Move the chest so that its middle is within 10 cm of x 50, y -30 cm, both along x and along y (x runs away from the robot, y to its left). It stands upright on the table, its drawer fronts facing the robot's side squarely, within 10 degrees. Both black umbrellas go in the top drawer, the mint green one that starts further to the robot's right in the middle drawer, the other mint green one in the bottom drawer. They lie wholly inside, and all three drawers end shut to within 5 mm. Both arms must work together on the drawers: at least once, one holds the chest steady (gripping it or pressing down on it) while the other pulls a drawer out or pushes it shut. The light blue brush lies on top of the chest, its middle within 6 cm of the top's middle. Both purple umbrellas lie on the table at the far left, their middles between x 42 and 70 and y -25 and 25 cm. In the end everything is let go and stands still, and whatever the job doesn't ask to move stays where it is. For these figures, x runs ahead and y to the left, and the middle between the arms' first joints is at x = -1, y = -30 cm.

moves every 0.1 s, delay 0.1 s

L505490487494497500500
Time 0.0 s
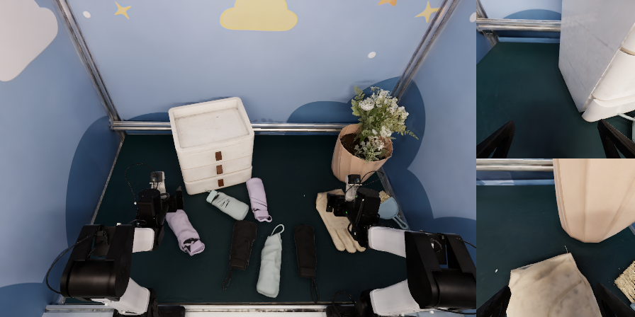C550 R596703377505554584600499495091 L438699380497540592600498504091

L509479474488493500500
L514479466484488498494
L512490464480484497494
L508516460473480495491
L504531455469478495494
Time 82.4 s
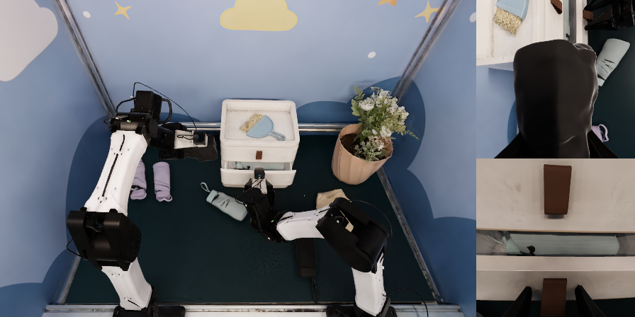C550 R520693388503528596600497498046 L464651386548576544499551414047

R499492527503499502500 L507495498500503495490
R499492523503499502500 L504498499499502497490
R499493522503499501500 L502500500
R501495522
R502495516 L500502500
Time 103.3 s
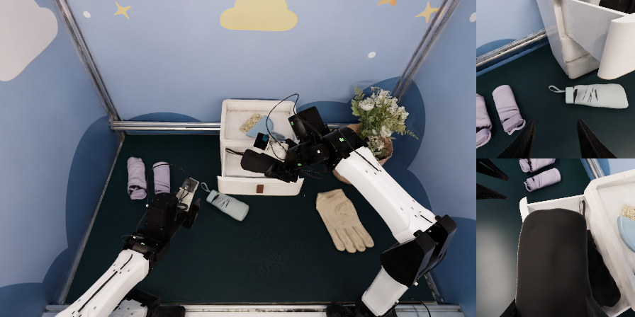C550 R522651369448579532530482594049 L464681359522545586592521466045

R473503527504474504490 L467509520509473481500
R476510523502476504490 L468508519509474481500
R482523510499481505490 L476495516509480485500
R487532501498485506490 L484482512510487490500
R489538494497489507490 L492476509510492494500
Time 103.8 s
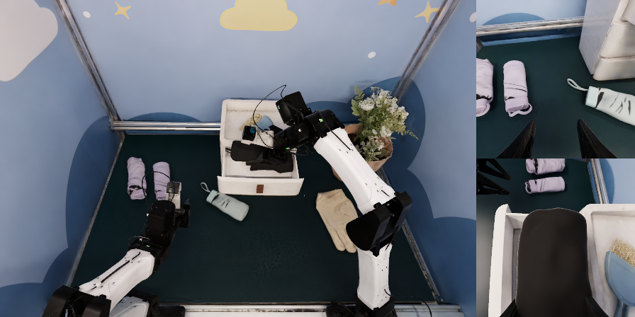C550 R516656382445579525509475596049 L454691364506543590600504492045

R488532495499491509490 L495481506508494497500
R482514499503493512490 L495484505506495498500
R476501501506494514490 L495486504505496499500
R478501499504494512490 L496487504505496499500
R480507497502494511490 L496487504505496499500
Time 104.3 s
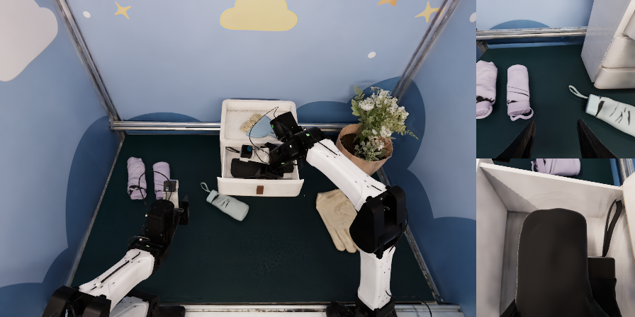C550 R515673382445581522505477597049 L453688365504539592600501495045

R483505495500494510490 L497488504504497499500
R486501493499495509490 L498491503503498499500
R488499491497495508516 L499493503
R488499490497495508516 L501495502
R489499490497495508514 L501496502
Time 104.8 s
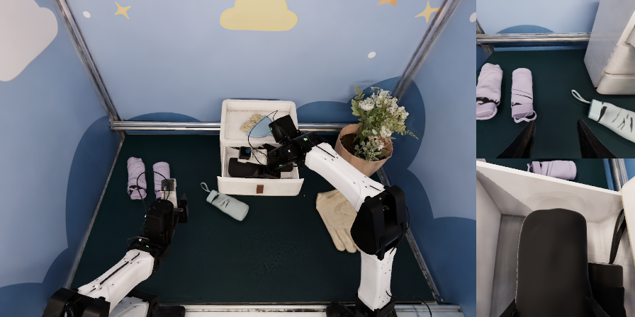C550 R513674384443578525505473596064 L452686366501536593600500498045

R490501488495495507500 L501498501
R492500488495495506500
R493500489495496505500
R495500491496497503500
R497500493497498502500
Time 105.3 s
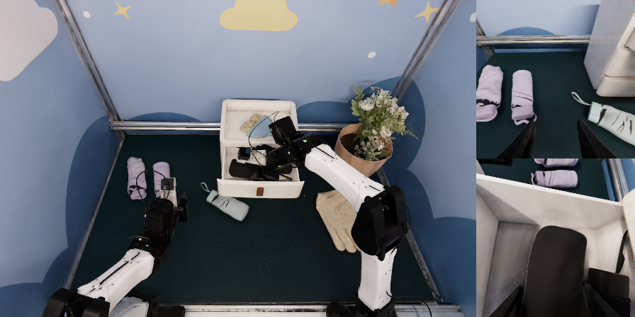C550 R511675382438576521503476597064 L452685366501535594600500498045

R499488496
R500478497
R505464498
R508457500
R512464499
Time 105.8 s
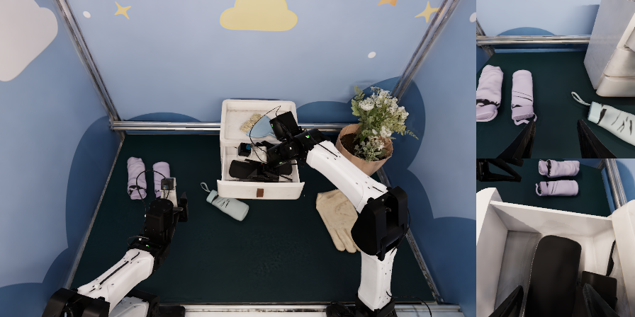C550 R510667381436574520502476597064 L452685366501535594600500498045

R515477499498501497500
R516488500496501496500
R515494502496501495500
R514497505497501496500
R513504506497501495500
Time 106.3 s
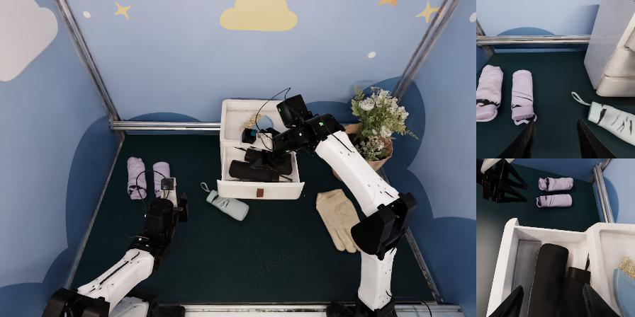C550 R512651378434572521503475597064 L452685366501535594600500498045

R511509507497501495500
R510509509497501495500
R510507509498501496500
R510505510498501496500
R510507509499501496500
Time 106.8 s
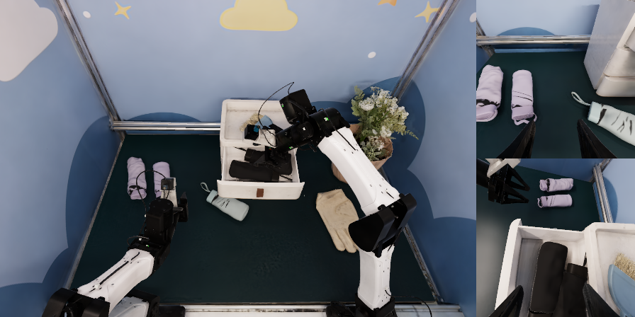C550 R513648378435573519502476597064 L452685366501535594600500498045

R508509510499501497500
R507513509498500496500
R507513509499501496500
R506513510499501497500
R506513511499501497500
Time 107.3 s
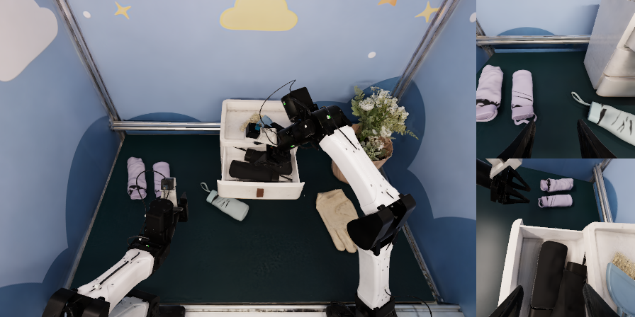C550 R514647377435574519502477597064 L452685366501535594600500498045

R506513510499501497500
R504510507
R502503503
R501498501
R501497501
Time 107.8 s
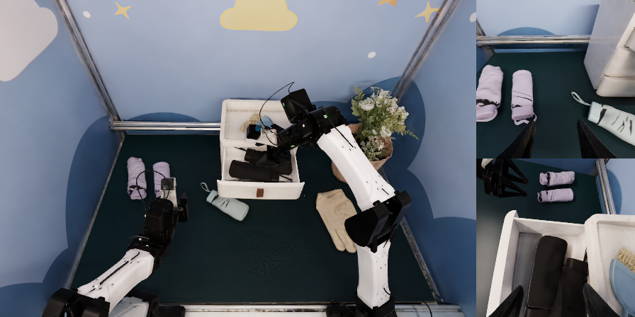C550 R515651380437575518502479598064 L452685366501535594600500498045

R501497501
R500497500
R500498500
hold
hold
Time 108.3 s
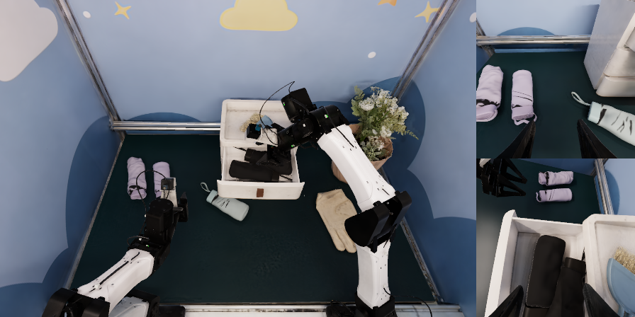C550 R516651380437576519502477597064 L452685366501535594600500498045

hold
R500501491502507503495
R500503484504515507495
R501501478506521510492
R494484482513524515495
R489476490516526518492
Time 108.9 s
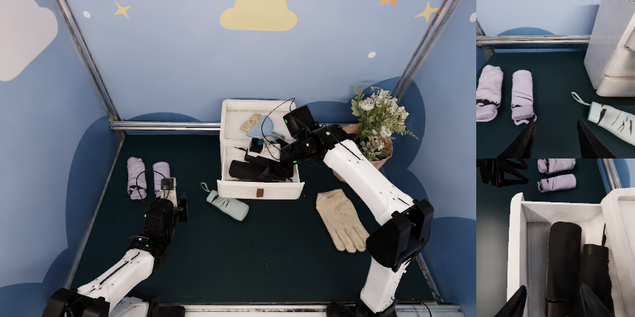C550 R519658372441577524514481597056 L452685366501535594600500498045

R491481493515528518495
R493486494513529517493
R495489493512530517500
R497488493512530518500
R499487492513531518500
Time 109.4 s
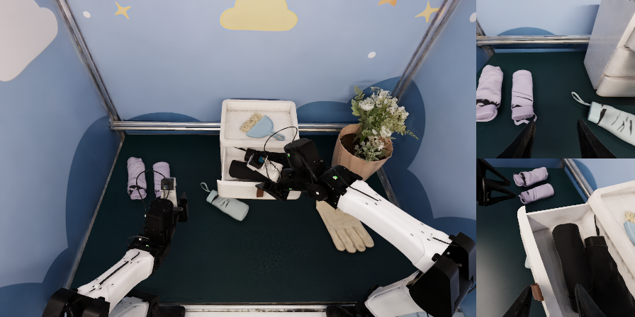C550 R517659362443565550544473586046 L452685366501535594600500498045

R501486492513531519500
R502487492513531519500
R504489493512532519500
R506491494512532520500
R508494496512533520500
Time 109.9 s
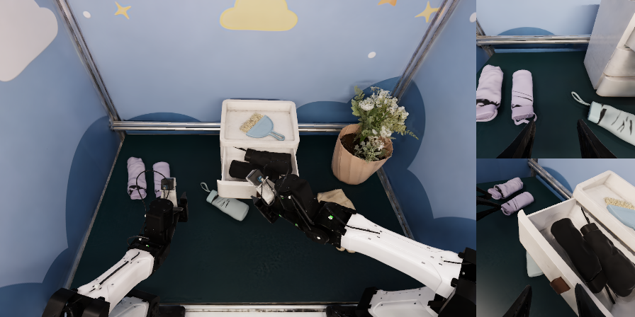C550 R515662354454553571570471566046 L452685366501535594600500498045

R510496497511533521500
R510498500512533521500
R510503502511533521500
R510512504510532520500
R510516505510532520500
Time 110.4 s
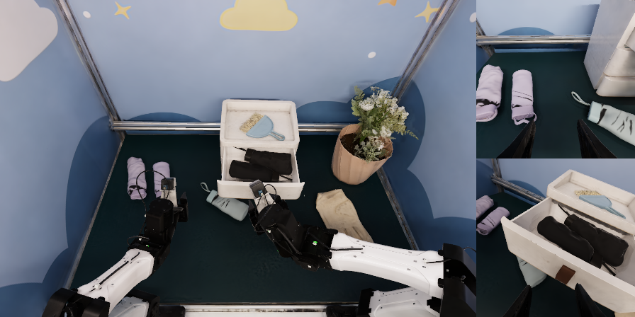C550 R516665350473538588591478537046 L452685366501535594600500498045

R511515510510530520500
R510514513510529519500
R511508523509523517500
R509501531508518514500
R505491540508511513500
